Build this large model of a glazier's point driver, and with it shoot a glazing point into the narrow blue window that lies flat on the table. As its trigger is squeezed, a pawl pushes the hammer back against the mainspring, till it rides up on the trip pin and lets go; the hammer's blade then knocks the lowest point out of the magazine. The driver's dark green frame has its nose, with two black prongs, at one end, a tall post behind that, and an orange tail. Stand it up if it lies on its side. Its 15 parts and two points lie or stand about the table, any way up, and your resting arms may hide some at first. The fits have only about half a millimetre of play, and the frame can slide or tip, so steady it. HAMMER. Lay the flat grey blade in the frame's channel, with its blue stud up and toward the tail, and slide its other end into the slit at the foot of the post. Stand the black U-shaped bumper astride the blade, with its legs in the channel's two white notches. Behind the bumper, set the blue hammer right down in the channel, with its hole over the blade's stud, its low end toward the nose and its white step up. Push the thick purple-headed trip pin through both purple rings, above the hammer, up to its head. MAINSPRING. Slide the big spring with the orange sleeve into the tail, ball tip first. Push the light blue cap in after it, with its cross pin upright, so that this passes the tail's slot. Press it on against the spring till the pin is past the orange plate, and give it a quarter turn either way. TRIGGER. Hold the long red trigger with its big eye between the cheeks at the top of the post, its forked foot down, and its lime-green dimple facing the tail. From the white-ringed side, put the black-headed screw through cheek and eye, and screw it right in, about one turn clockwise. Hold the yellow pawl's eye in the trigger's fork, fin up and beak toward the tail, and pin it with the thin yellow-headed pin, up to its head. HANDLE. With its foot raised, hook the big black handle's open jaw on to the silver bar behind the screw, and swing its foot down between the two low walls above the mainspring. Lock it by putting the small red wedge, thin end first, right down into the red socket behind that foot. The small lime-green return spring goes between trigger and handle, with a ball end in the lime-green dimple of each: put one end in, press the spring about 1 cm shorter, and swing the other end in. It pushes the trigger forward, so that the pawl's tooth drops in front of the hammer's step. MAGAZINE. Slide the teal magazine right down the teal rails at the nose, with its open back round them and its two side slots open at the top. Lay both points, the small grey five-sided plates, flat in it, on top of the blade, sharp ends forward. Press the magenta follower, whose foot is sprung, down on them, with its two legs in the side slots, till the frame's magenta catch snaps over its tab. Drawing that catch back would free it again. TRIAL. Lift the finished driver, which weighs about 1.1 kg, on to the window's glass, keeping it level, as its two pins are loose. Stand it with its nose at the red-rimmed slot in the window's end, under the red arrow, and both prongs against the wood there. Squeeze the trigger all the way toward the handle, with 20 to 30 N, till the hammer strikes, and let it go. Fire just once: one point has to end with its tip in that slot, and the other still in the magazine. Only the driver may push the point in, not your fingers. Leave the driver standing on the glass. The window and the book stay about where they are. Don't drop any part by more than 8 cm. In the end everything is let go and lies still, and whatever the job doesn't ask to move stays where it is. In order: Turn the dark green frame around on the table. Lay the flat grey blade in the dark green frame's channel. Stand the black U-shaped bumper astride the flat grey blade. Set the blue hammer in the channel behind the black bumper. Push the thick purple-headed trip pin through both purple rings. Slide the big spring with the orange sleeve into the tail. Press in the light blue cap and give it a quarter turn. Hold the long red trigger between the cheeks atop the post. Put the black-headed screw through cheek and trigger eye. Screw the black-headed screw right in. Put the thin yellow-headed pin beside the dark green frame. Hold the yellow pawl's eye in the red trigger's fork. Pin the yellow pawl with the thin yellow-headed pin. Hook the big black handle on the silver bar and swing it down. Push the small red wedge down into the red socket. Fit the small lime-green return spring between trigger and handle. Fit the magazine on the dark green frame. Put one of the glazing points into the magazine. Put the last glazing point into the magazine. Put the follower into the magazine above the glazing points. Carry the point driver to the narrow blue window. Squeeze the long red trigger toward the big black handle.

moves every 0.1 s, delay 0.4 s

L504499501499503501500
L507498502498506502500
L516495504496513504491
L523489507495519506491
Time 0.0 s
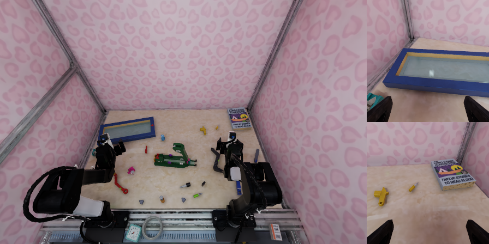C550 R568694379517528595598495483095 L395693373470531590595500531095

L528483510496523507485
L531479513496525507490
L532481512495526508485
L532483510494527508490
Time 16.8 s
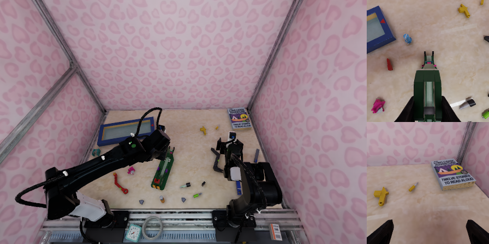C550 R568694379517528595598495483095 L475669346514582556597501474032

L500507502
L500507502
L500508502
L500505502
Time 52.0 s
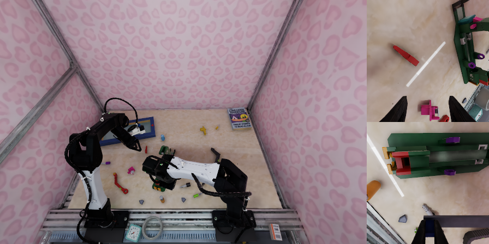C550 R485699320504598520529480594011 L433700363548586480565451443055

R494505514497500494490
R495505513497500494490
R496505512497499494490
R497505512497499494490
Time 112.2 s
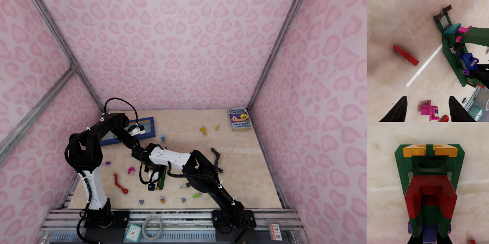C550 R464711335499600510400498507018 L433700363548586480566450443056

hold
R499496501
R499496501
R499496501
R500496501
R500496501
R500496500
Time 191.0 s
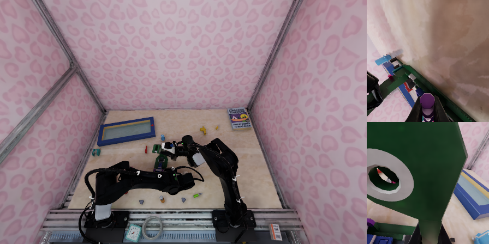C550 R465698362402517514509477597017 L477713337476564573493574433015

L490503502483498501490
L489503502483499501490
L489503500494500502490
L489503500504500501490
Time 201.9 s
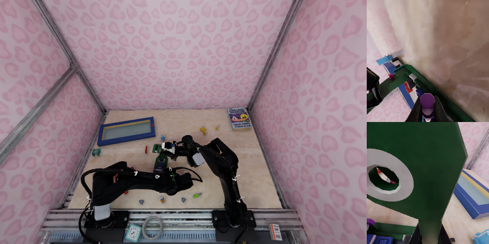C550 R465698362402517514510477597017 L476713337478566571494572431015

L484503502498498506490
L484503502498498506490
L484503502498498506490
L483503502498498506490
L483503502498498506490
L484503502498498506490
L484503502498498506490
L484503502498498506490
L484503503499498506490
L483502503499498506490
L483501503499498506490
L483500504500498506490
L483499504500498506490
L483499505501498506490
L483498505501498507490
L483497505501498507490
L484498504501499507490
L484499502500499507490
L484500501500499507490
L484501501499499507490
L484501500499499507490
L483502499498499507490
L483502499498499507490
L483502499498499507490
L484502499498499507490
L484502499498499507490
L484502499498499507490
L484502499498499507490
L484502499498499507490
L484502499498499507490
L484502499498499507490
L484502499498499507490
L484502499498499507490
L484502499498499507490
L484502499498499507490
L484502499498499507490
L484502499498499507490
L484501499498499507490
L484501499498499507490
L483500500498499507490
L482500501498498507490
L482499501498498507490
L483499501498499507490
L484498501499499506490
L484498501499499506490
L484497502499499506490
L484496502499499506490
L484496501499499506490
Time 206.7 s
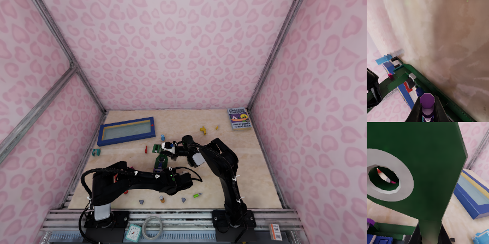C550 R465698362402517514510477597017 L476713337477567571494572430015

L484495502499499506490
L484495502499499506490
L484494502499499506490
L484494502499499506490
L484494502499499506490
L485494502499499506490
L485494502499499506490
L485494502499499506490
L485494502499499506490
L485494502500499506490
L485494502500499506490
L485494502500499506490
L485494502500499506490
L485494502500499506490
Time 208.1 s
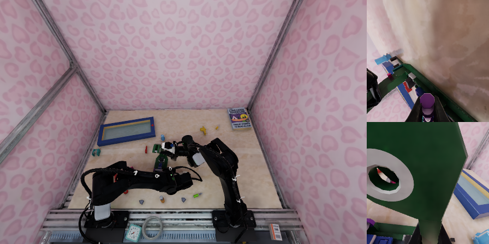C550 R465698362402517514510477597017 L476713337477567570494571430015

L485494502500499506490
L485494502500499506490
L485494502500499506490
L485494502500499506490
L488495501500499505490
L491496501500500504490
L493497500500500503490
L495498500500500502490
L498500500500500501490
hold
L499500501500500500504
hold
L499500500500500500514
L499501500
L498499501501500501496
R501500503 L496493502503500502490
R502500504 L495492502503500502495
R502500505 L495494500
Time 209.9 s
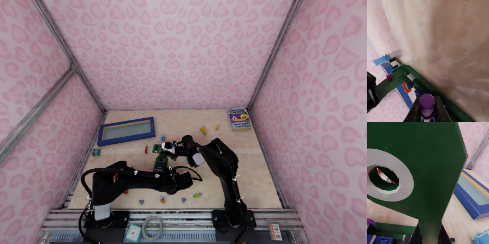C550 R465698361402517513509477597017 L477715337478570568496569428027

R502500505 L495495500
R502500504 L495495500
R502500504 L496495500501500502509
R502500504 L497495500501500502509
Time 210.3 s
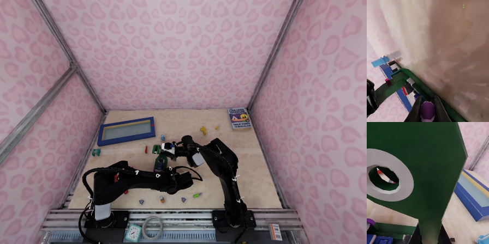C550 R464698361402517512508477597017 L477715337478569569496570429017

R501500504 L499495501502500501505
R501500504 L502495502
R501500504 L503495502
R501500504 L503496502
R501500503 L502497502
R501500503 L502498501
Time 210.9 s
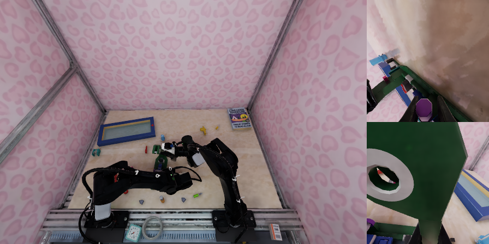C550 R464698361402517512508477597017 L475715337476569569494570428025

R501500503 L502498501
R500500502 L502499501
L502500501
L502500501
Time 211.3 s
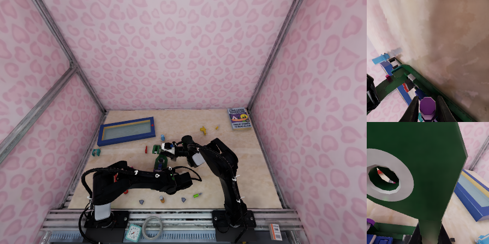C550 R464698361402517512508477597017 L475714337476568570494571429025

R501500502 L502500500
L502500500
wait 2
L506500500
L509500500
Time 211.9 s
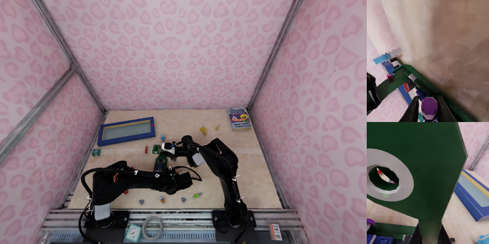C550 R464698361402516512508477597017 L475714337476567570495571430025

L509500500
L508503498
L510504498
L512504498499501501500
L512506498
L511506498
L509507498
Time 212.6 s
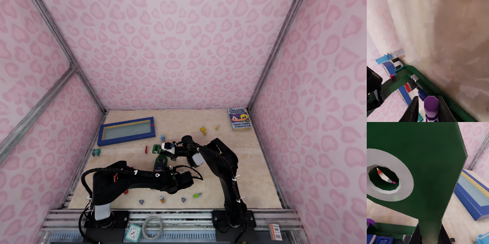C550 R464698361402517513509477597017 L478712338477567570497572430026

L506507497
L503507498
L502507498
L502507498
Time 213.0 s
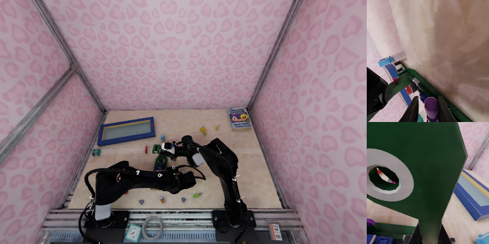C550 R464698361402517513509477597017 L481712338478568570497572430026

L502507498
L501507498499501502486
L498506498499501502486
L498504498499501502493
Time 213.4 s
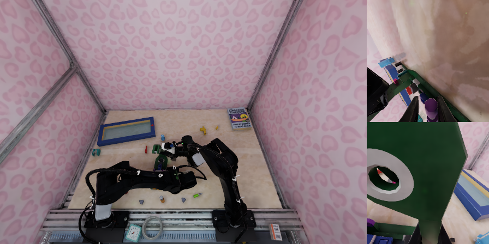C550 R464698361402517513509477597017 L481712338478568570498572430026

L498502499
L498502499
L498502499
L498502499500500501486
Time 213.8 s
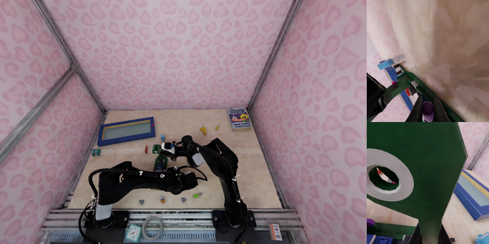C550 R464698361402517513509477597017 L482713337478568570496571430015

L498502499500500501486
L498502499500500501487
L498502499500500501487
L498502499500500501487
L498502499
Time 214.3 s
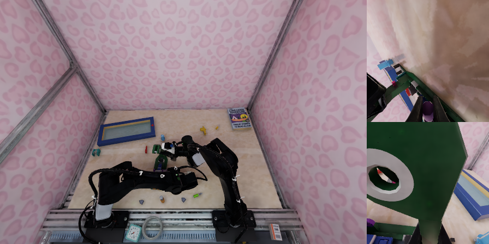C550 R464698361402517513509477597017 L482713337478568570496571430015

L498501499
L498501499
L498501499
L498501499
L498501499
L499501500
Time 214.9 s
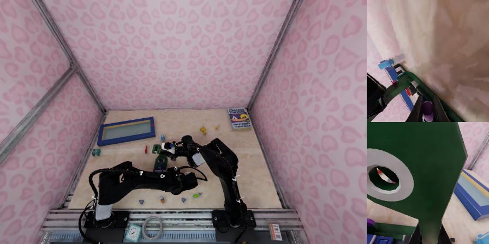C550 R464698361402517513509477597017 L482713337478567571496572431015

L499501499
L499501498
L499501496
L499501495
L499501496
L499501496
L500501496
L499501496
L499501496
L499501496
L499501496
L500501496
L500501497
L500501497
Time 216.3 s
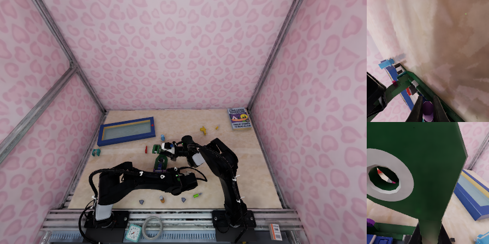C550 R464698361402517513509477597017 L482713337478566571496573431015

L500501498
L500501498
L500501498
L500501498
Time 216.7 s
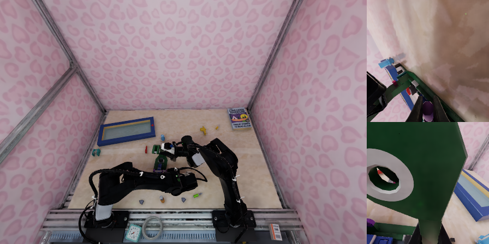C550 R464698361402517512508477597017 L481713337477566572496573432015

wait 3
L501500499
L503500501
L504500501500501500490
L506500501500502500490
L507500500501503500490
L508500499501505501490
L509500499501506501490
L510501499501507501490
L510500500501507500490
R500500502 L511500500502507499490
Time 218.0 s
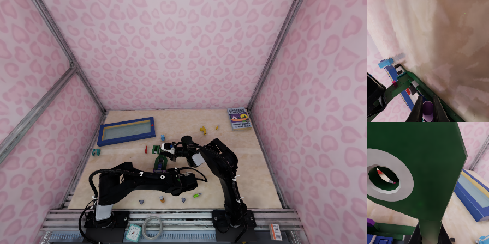C550 R464698360402516512508477597017 L481713336477567571495572431015

L511499501502505497490
L511498502502503496490
L511498502502502495490
L510498502501502495490
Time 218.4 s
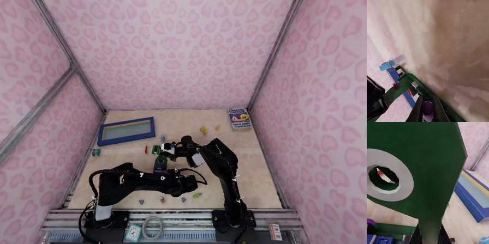C550 R464698360402516511507477597017 L482714335478566572488571431015

L510498502502502495490
L510498502501502495490
L510498502501501495490
L509498503501501495490
L509498503501500495490
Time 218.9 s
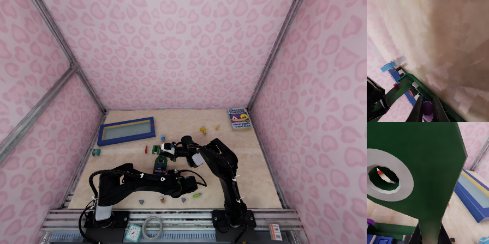C550 R464698360402516511507477597017 L482714335479565573486571431015

L507498503501500496490
L505498503501500497490
L504498503
L503499503
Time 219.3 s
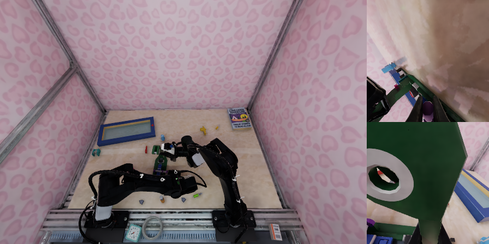C550 R464698360402516511507477597017 L483714335481566573486572432015

L502499503
L501499503
L500499502
L500499502
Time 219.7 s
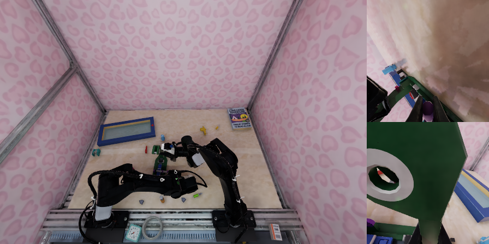C550 R464698360402516511507477597017 L484714335482566573487572432015

hold
L496500503
L492500504500498499490
L488500503
L485501502
L483502502
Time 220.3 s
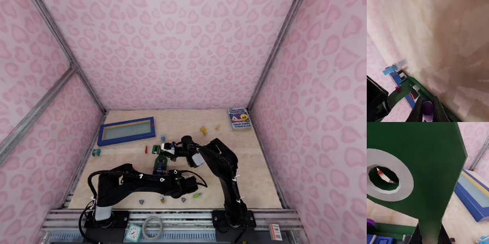C550 R464698360402517512508477597017 L484714335483566573487572432015

L480503502500498504490
L480503502500498505490
L478504502500497506490
L475504502500497506490
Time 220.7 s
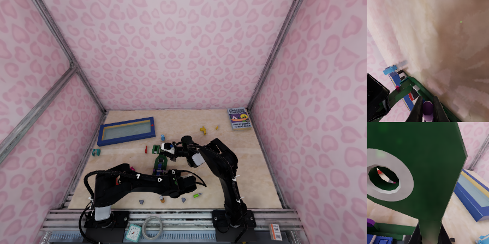C550 R464698361402517512508477597017 L484713335486566574490573433015

L475504502499497506490
L475504502499496507490
L475504502499496508490
L475504502499496509490
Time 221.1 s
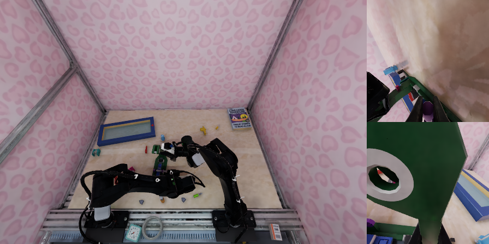C550 R464698361402517513508477597017 L483713335488566574491574433015

L475505502499496509490
L475504502499496509490
L478504501499497508490
L486502500500498506490
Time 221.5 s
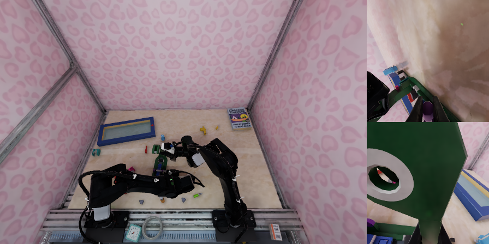C550 R464698361402517513509477597017 L483713335490566574492574433015

L489502499500499506490
L490502499500499506490
L491502500500499505490
L491502499500500505490
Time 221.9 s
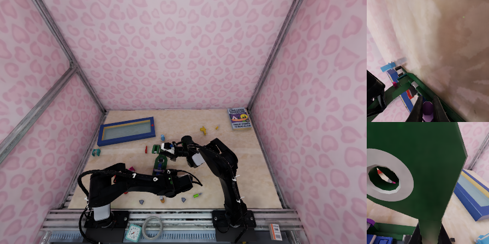C550 R464698361402517513509477597017 L480713336486566574492573433015

L491502499500500505490
L492502499500500505490
L492502499500500505490
L492502499500500505490
L492502499500500505490
L492502499500500505490
L492502499500500505490
L493502499500500505490
L493502499500500505490
L493501500500500505490
L493501499499500504490
L494501499499500504490
L494501499500500504490
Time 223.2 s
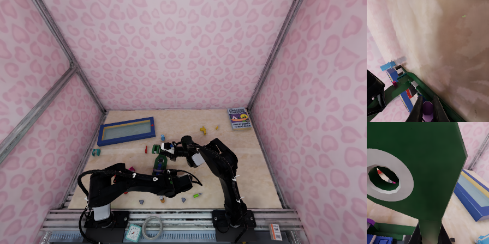C550 R464698361402517513509477597017 L479713336485566574493574433015

L494501499500500504490
L494502499499500504490
L494501499499500504490
L494501499499500504490
L494501499499500504490
L495501499499500504490
L495502499499500504490
L495501499499500504490
L495501499499500504490
L495501499499501504490
L495501499499501504490
L495502499499501504490
L495501499499501504490
L496501499499501504490
L496501499499501504490
L496501499499501503490
L498501500500500502490
L500501500
L502501499500500501490
L504501499500501500490
L504501499500501499508
L504501499
L504501499
L509501499500501497500
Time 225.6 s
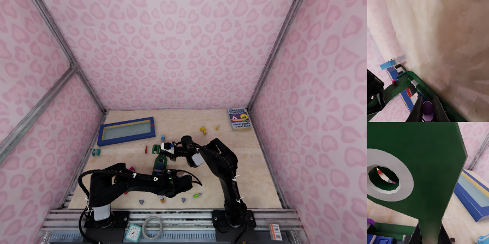C550 R464698361402517513509477597017 L479713336484566574492574433015

L510501498499502496500
L510501498499502496514
L510501498499502496505
L514500499500502494500
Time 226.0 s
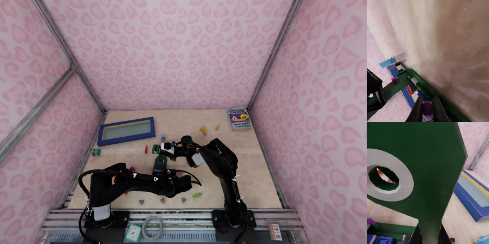C550 R464698361402517513509477597017 L477713336482565574491574433015

L522498500500502490495
L522499499499502490500
L521499499499502490500
L520499500499501490500
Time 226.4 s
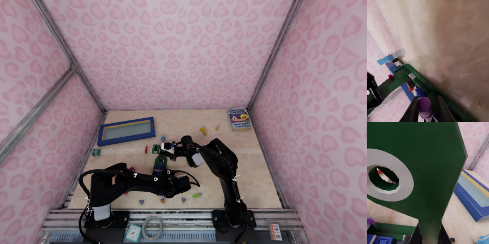C550 R464698361402516512508477597017 L474714336478563574486574434021

L520499501499501491505
L519499501499501492505
L520498501500501492500
L520497502502501493500
